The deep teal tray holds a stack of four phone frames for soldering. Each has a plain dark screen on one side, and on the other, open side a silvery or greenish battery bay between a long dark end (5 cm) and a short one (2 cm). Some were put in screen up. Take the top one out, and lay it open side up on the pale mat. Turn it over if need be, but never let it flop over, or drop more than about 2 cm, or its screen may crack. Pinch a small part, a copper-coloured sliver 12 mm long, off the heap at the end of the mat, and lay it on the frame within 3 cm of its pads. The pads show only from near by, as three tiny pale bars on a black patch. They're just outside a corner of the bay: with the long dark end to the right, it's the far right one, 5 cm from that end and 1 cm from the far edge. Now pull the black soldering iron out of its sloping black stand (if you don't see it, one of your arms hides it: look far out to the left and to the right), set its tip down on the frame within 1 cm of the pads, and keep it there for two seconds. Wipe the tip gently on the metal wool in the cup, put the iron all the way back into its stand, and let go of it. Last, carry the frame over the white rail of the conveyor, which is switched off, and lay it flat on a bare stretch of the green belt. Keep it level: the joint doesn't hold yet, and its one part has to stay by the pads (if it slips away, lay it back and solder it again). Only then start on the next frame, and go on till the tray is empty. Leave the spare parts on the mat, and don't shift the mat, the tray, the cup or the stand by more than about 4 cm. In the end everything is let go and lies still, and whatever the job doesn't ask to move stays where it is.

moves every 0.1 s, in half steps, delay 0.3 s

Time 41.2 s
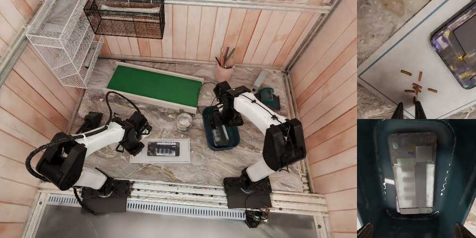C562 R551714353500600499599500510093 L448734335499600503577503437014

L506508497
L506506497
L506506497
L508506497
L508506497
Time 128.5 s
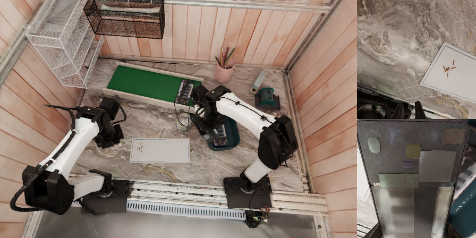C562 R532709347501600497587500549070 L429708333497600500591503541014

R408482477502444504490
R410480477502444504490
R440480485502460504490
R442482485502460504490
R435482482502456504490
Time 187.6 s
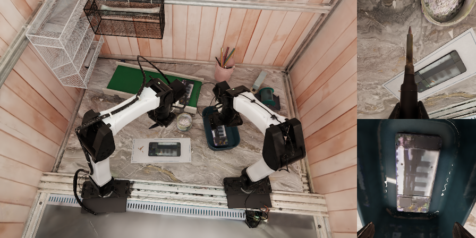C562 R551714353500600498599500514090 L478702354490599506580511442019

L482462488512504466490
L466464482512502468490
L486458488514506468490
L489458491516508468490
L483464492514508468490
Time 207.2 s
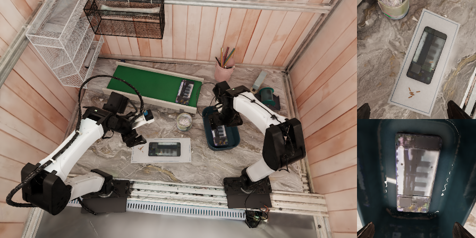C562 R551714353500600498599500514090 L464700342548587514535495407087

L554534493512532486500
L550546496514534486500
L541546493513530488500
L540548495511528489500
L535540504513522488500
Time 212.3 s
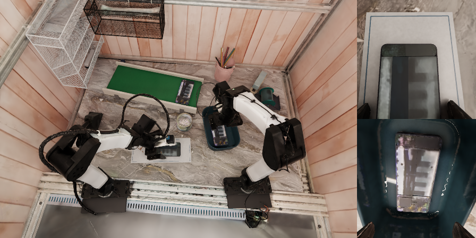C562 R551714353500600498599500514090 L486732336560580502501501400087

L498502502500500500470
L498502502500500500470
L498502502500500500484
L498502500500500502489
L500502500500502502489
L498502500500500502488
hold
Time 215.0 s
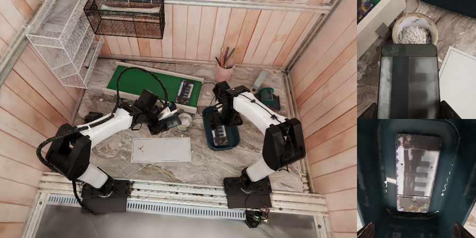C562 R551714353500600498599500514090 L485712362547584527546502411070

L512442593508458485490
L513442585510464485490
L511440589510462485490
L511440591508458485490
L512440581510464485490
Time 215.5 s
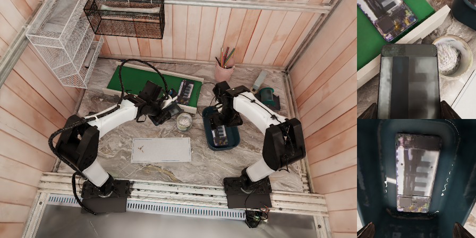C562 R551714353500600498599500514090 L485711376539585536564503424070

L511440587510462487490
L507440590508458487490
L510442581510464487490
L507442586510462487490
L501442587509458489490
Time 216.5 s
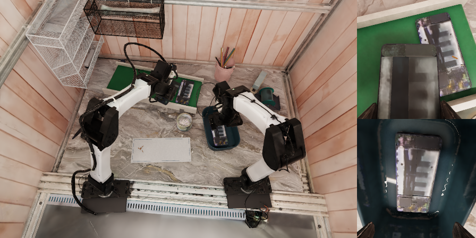C562 R551714353500600498599500514090 L486707404521584549589504455070

L499472553511476489490
L499482540511480489490
L500476534511484489490
L504468532513488488490
L506460530517490488490
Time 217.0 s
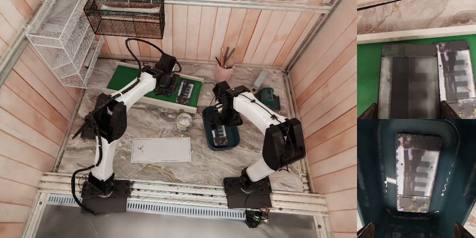C562 R551714353500600498599500514090 L486708414513584553595504470070

L506456530517492488490
L506460530517494488490
L505468526515494488490
L505474524515494488490
L505476522513494488490
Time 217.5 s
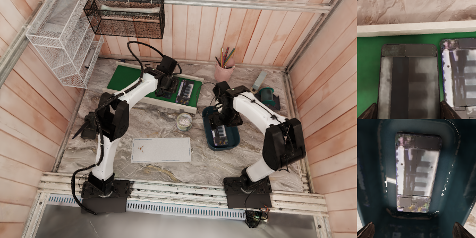C562 R551714353500600498599500514090 L486712415510585552596505473070

L505470524513494488490
L507462525515494488490
L507460525515494488490
L505460526515494488490
L505460526515494488490
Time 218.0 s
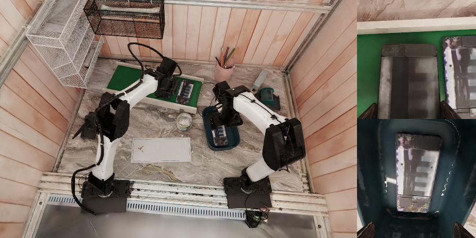C562 R551714353500600498599500514090 L485714414510585551596505473070

L505462522513496490490
L504466516511496493490
L503472510507498495490
L503474506505500495490
L502476502
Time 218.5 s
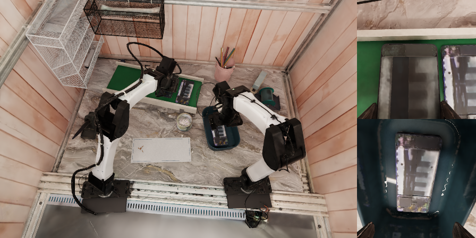C562 R551714353500600498599500514090 L486712417512583555597503475070

L500478502
L502478500
L502480500
L502486500
L502494500
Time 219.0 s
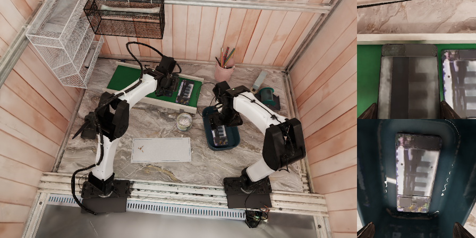C562 R551714353500600498599500514090 L486711418512582556597502476070

hold
L502504500
L502504500
L502504500
L502504500
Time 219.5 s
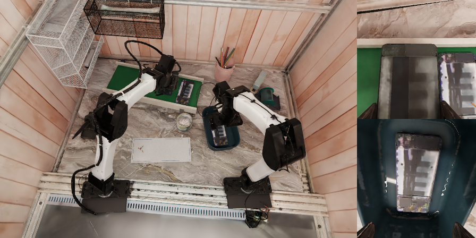C562 R551714353500600498599500514090 L486709418513581557597501476070

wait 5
L500514502502498500490
L503526506
L503540506
L500552502
L498556496
L498558496
L498556498
L498558498
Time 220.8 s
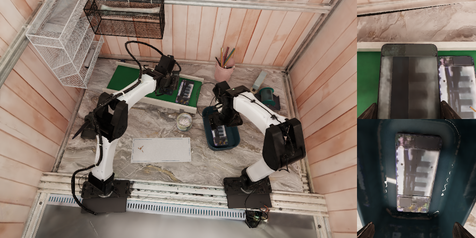C562 R551714353500600498599500514090 L487709419515579559597500476070

L498558496495498505490
L495560495495498505490
L495564493493498505490
L495568491493498505490
L493566491493498507490
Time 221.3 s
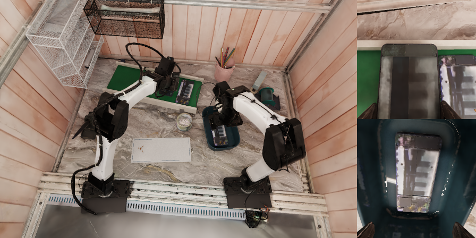C562 R551714353500600498599500514090 L487711419515579560597500476070

L495560493493498505490
L495554493493498505490
L495550493493498505490
L495550493493498505490
L495550493493498505490
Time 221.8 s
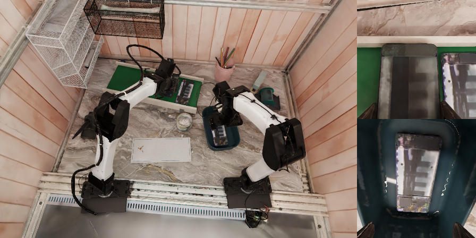C562 R551714353500600498599500514090 L487714419515579559597500476070

L495546493493498505490
L495532493495498505490
L498512498
L500496500
L500496500
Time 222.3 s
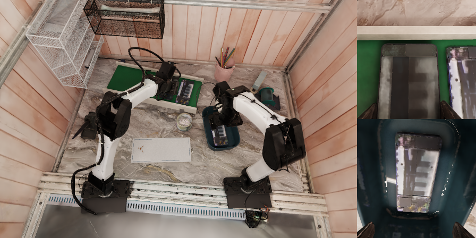C562 R551714353500600498599500514090 L486720418513581557597501476070

L500496500
L500496500
L500496500
hold
hold
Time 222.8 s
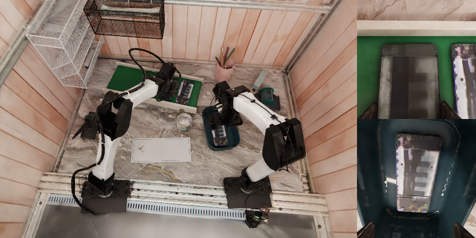C562 R551714353500600498599500514090 L486721418512581557597501477070

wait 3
R499520504504504501500 L500496500500500500517
R495540511506506503500 L500496500500500500517
R497556506504508501500 L505476505506500497513
R497560506502510502500 L507456509507500495500
R497564504500510500500 L507440511509502493500
R497566504500510500500 L507424511511502493500
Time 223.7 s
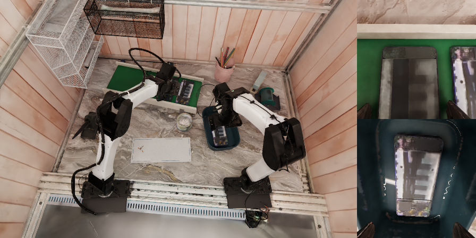C562 R550717353500600500599500513090 L486720419512580558597501477085

R498566502500510500500 L504404498505504495500
R498562500500510500500 L498394482500508500500
R498546500500508500500 L493418477494508503500
R498528502 L475454449487512508500
R499514504 L458490425479516511500
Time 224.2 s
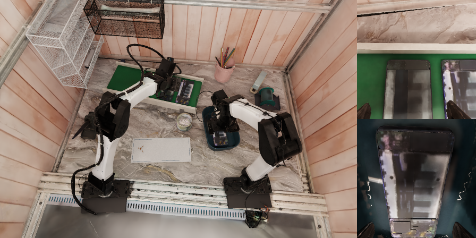C562 R551729352500600498600500509090 L487711421515577563597500477085

R500510500 L446512408474520515500
R501508496 L437516403472520516500
R503508494 L438514405473522513500
R503508494 L439516403473522513500
R503508492 L439516401473522513460
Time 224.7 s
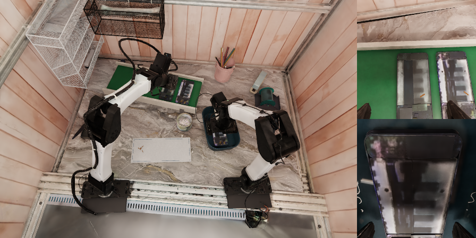C562 R550732353500600500600500506090 L483701414515578560596502473085

R501506494 L441516401473522513460
R501504496 L441518401473524511460
L441518399473524511467
L441518399471524512476
L443518396471522512492
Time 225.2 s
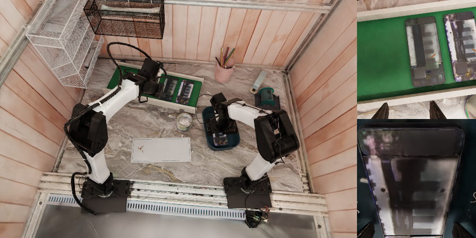C562 R550733352500600499600500505090 L471701399514585551593506464042

L443520396471522512500
L442522392469522512500
L442520392469524512500
L442520392469524512500
L442520388469524512500
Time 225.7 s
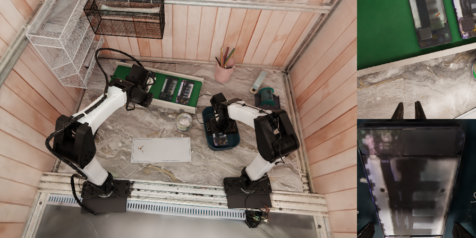C562 R550733352500600499600500505090 L461701385513590542589509455014

L444520390469522510500
L444518390467522510500
L444518388467522510500
L446518390467522508500
L445520386467522508500
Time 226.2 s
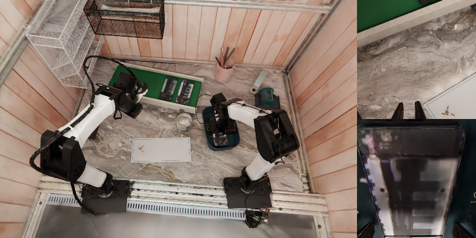C562 R550733352500600498600500505090 L450701371510594533584511446014

L445518386467522508500
L448518388467520508500
L449518385467520508500
L449518385467520508500
L452518389467520506500
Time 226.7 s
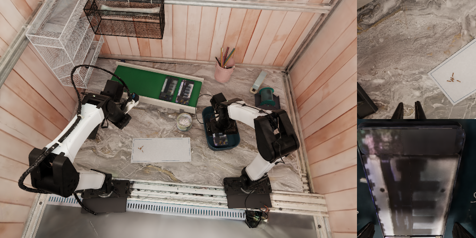C562 R550733352500600498600500505090 L439702357505597525578511438014

L464514410469518506500
L471514417470516504500
L476516422472514503500
L474516425472512503500
L479512428474510503500
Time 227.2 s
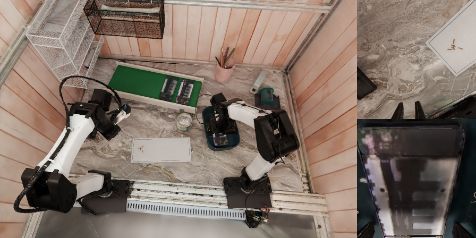C562 R550733352500600498600500505090 L430702345502599517573510432014

L482512436474510501500
L486512437476508501500
L487512441476508501500
L489512441476508501500
L489512443476506501500
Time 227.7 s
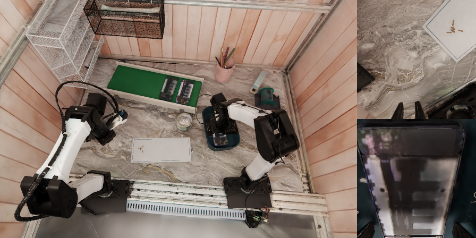C562 R550733352500600498600500505090 L426703339500599513570509429014

L491512445478506499500
L495512448480504499500
L498510454480504499500
L503510457479504497500
L503510459479504497500
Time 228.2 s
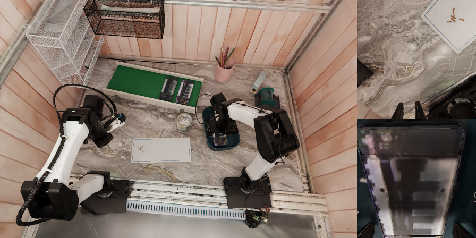C562 R550733352500600498600500505090 L424703336498599511568509427014

L503510459479504497500
L503510459479502497500
L503510463481502496500
L504508471485502496500
L506506481490500497500
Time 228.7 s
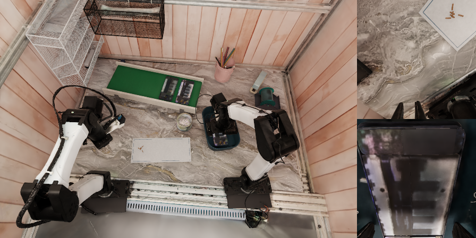C562 R550733352500600498600500505090 L423703335498599510567509426014

L505504491494500497500
L504502498
hold
hold
hold
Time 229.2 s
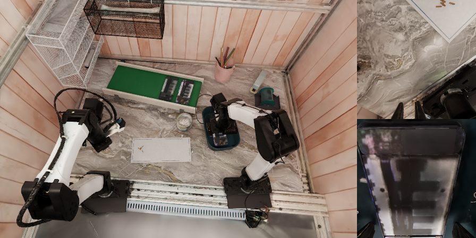C562 R550733352500600498600500505090 L423705330499600502567502425014

hold
R500500500500500500467
R498500500500500500467
R500500500500500500483
R500500500500500500488
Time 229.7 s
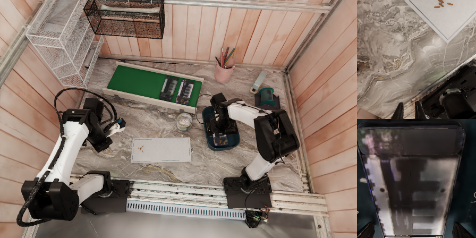C562 R550733352500600498600500505082 L424705330500600502567501425014

R500500500500500500488
R500500500500500500488
R500488502
R498478502
R501446496498500500490
R504412487494500499490
R501374494498498500490
R498348502
R484360500506486503490
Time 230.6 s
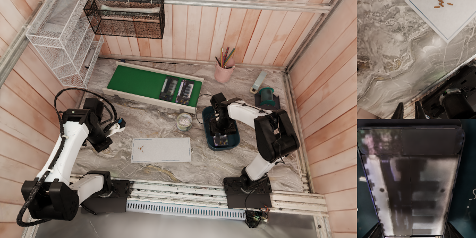C562 R551732351501600496600499505071 L424705330500600502567501425014

R471384492504476501490
R452428474500462500490
R435454468500452500490
R428470469502448500490
R422476476502446502490
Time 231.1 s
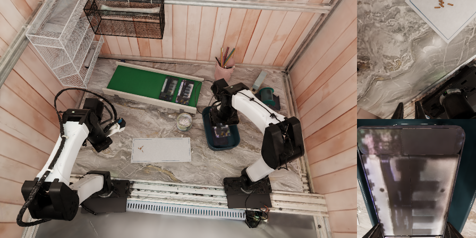C562 R548711354500600499599500511071 L424705330500600502567502425014

R419478482504446501490
R417480484504446503490
R417480484504446503490
R417478484502446504490
R417478484502446504490
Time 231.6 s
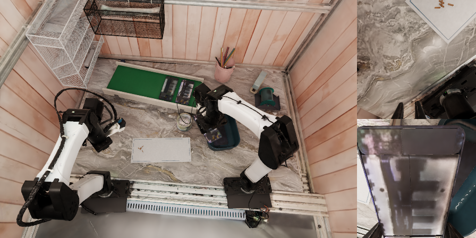C562 R533709347502600497590500543071 L424705330500600502567502425014

R417480482502444504490
R419480480502444504490
R419480480502444504490
R419482482504444503490
R419484482504442503490
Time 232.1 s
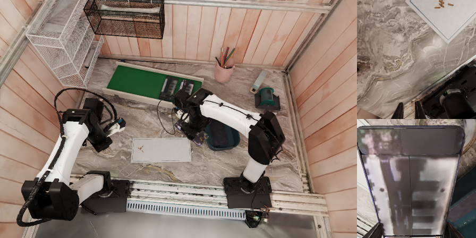C562 R517709343502600497571500571071 L424705330500600502567502425014

R419488482505442505490
R421492484503442506490
R424502487503444506490
R426510489505444507490
R438530490505446507490
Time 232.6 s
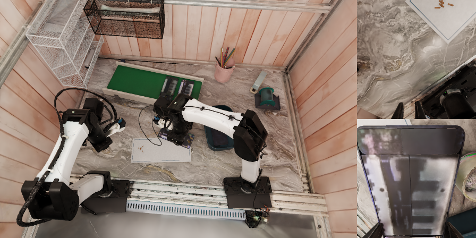C562 R501710339502600498542501591071 L424705330500600502567502425014

R447544493505450507490
R460534499505462507490
R474540499503474506490
R482538498503482506490
R484536498503486506490
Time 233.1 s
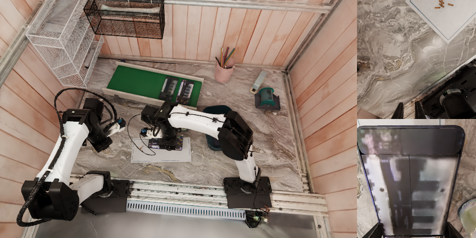C562 R490718337502600498513501599071 L424705330500600502567502425014

R484526498503488506490
R482518498503490506490
R484514498503492506490
R488512498502494504490
R492514497
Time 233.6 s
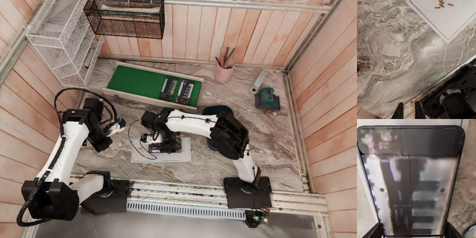C562 R489727337502600498505502600071 L424705330500600502567502425014

R492512497
R492512497
R492512497
R492506497
R490500497
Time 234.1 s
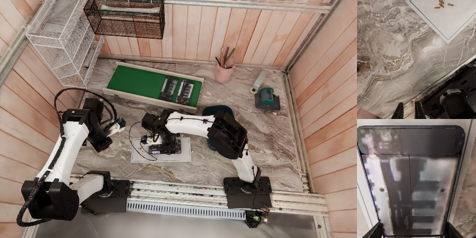C562 R489730337502600498504502600071 L424705330500600502567502425014

R490496497
R490494497
R492494497
R492494497
R494494497
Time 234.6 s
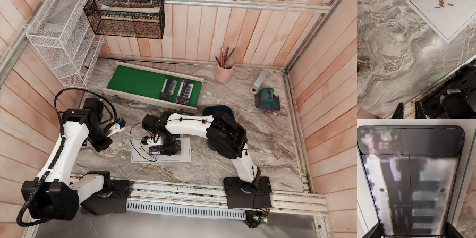C562 R489732337502600499504501600071 L424705330500600502567502425014

R494494499
R496494500
R496494502
R496494502
R496494502
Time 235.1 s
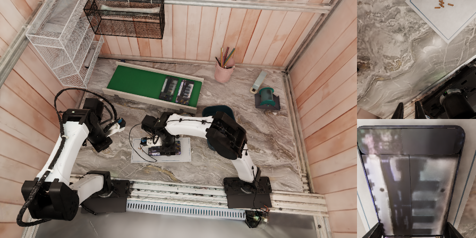C562 R488732336501600499502501600071 L424705330500600502567502425014

R496494502
R496494502
R496494502
R496494502
R496494502
R496494502
R498496502
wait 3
R500508500
R500518500
R502518500
R504516498
R506516497498500496517
R509516495498500496517
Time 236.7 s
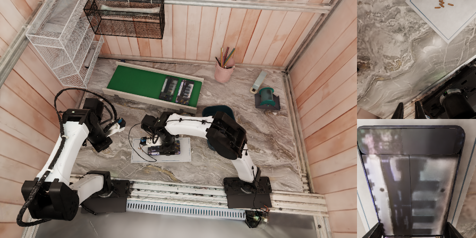C562 R487732337500600499502501600071 L424705330500600502567502425014

R509516495498500496513
R508516497
R509516495
R511516495
R500488500500502500500
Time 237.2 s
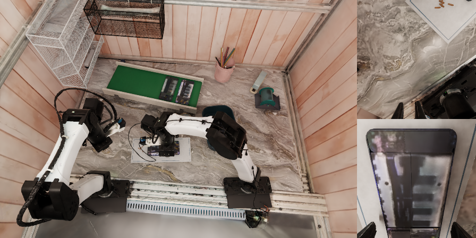C562 R487732337499600500502500600086 L424705330500600502567502425014

R487456508503504506500
R491426507503510506500
R497400508503518506500
R504406503502518504500
R521406507500530504500
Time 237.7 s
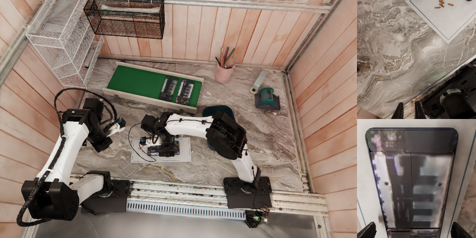C562 R486731337499600500502500600086 L424705330500600502567502425014

R536414512500540504500
R546430514500546502500 L526510511502496500500
R551442518500546502500 L551522522504494500500
R553456518500544502500 L572534529504490500500
R542474511500532500500 L553530524504486498500
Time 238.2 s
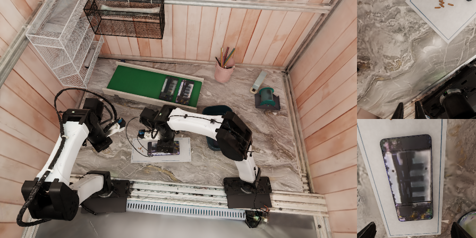C562 R487718338497600501513499599086 L424705330500600502567502426014

R545480508500532498500 L553536520502484498500
R550480512500534500500 L561538517500486500500
R558478515500538500500 L574544515498492500500
R561474519500542502500 L577548519498492500500
R561476517502542502500 L575546521500490500500
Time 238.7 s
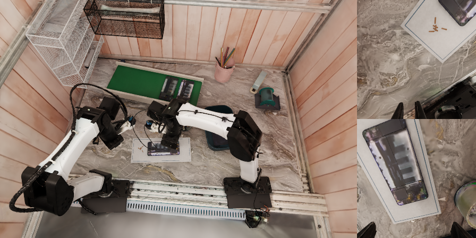C562 R495714340497600501533500594086 L435708335500600504567503426014

R560480515500540502500 L575544523502490498500
R568482516500546500500 L573550523502490498500
R575482521500552502500 L572554527504490498500
R556484515500540502500 L553540522505492495500
R558482515500544502500 L532540514505492495500
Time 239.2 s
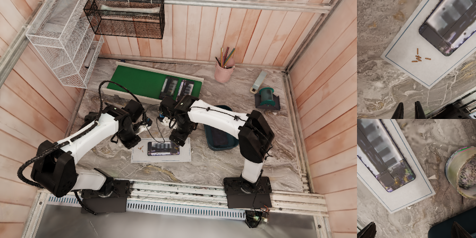C562 R506712342498600501554500584086 L449717337498600501567502426014

R563484516500548500500 L515544506504494498500
R579486516500554500500 L506542497
R587484519500558500500 L503534492
R587482517500558500500 L503518494
R585482518500556500500 L503512494
